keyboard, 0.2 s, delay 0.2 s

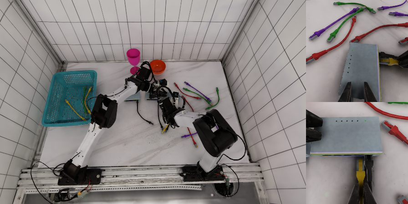R 127 895 441, 16 77 62, 98 -2 -22, 5. L 83 878 537, 86 51 -8, -9 1 -100, 16. Camera 915, 1 88 48, 100 -1 0

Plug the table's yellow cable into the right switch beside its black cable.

R> x5
